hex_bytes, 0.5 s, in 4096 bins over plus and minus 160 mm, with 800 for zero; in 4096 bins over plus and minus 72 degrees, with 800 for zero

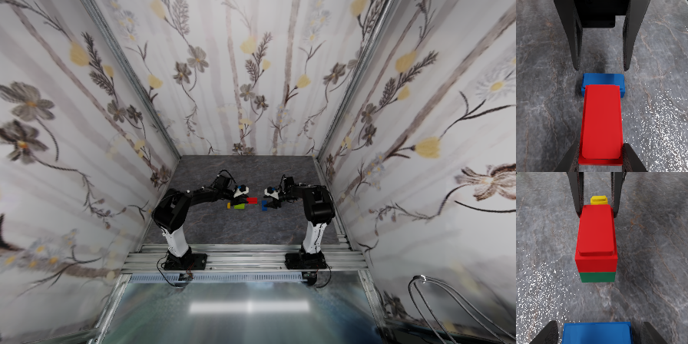R 55 838 445, -89 46 -2, 0 4 100, 58. L -64 814 443, 86 51 1, 2 -1 -100, 30. Camera 900, 1 78 63, 100 -1 0

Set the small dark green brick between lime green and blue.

7FF7FD7FF7FA80380465B800800800800800800FFF
